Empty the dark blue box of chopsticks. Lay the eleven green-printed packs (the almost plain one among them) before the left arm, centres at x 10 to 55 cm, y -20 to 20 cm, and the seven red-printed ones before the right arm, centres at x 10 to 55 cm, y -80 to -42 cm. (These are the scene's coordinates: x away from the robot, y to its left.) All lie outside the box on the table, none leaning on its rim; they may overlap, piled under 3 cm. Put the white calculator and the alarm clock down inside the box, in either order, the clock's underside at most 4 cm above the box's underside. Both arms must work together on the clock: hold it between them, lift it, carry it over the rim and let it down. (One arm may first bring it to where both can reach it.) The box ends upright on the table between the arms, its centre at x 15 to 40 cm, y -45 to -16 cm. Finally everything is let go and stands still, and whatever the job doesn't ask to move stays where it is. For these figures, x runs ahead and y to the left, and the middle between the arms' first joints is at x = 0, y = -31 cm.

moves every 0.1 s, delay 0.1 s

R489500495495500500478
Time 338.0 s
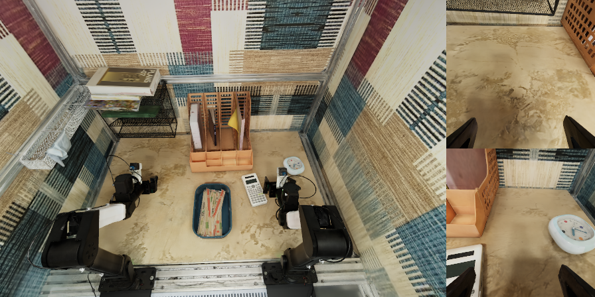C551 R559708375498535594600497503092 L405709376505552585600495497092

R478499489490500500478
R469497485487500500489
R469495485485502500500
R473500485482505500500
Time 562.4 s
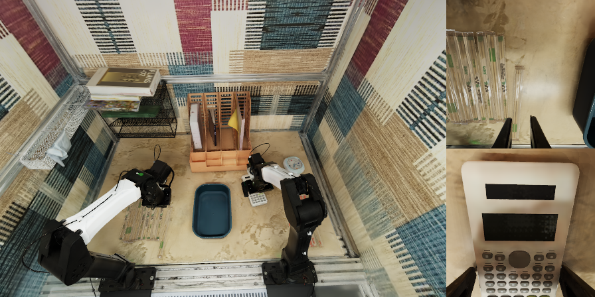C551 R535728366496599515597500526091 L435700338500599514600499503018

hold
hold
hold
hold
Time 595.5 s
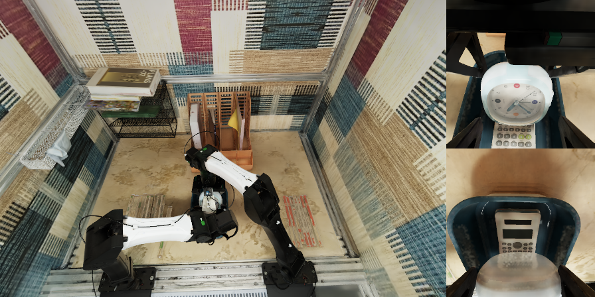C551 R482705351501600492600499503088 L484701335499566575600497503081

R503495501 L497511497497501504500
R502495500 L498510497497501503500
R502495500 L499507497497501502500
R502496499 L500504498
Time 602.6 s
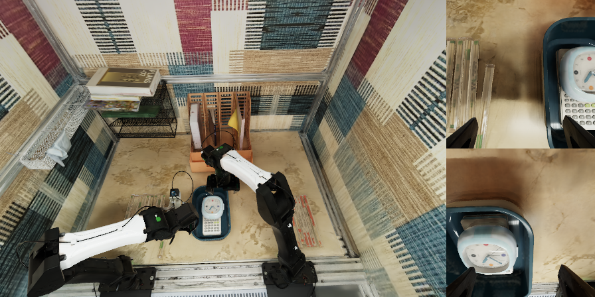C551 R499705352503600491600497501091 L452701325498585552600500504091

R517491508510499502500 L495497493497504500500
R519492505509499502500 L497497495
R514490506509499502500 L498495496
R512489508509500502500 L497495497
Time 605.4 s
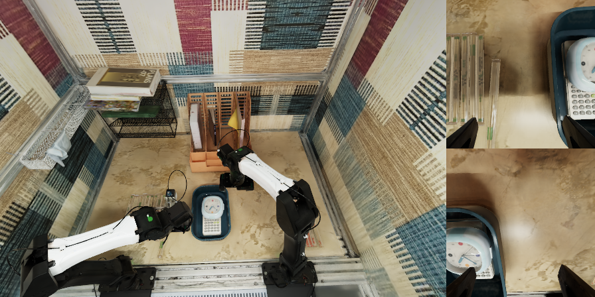C551 R511701354501600504600499501091 L449700323500587549600500500091

hold
hold
hold
hold
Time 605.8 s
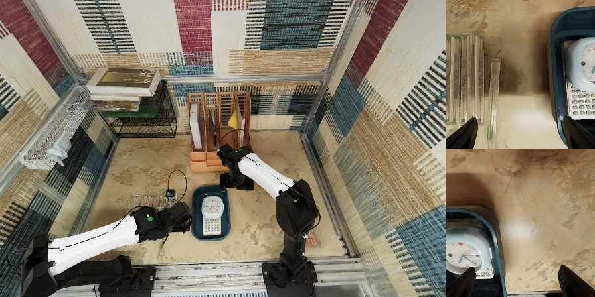C551 R511701354501600504600499501091 L449700323500587549600500500091

hold
hold
hold
hold
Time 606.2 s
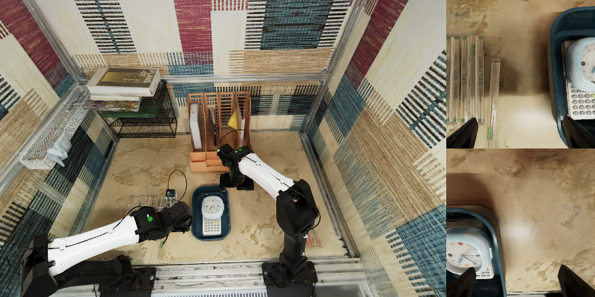C551 R511701354501600504600499501091 L449700323500587549600500500091

done
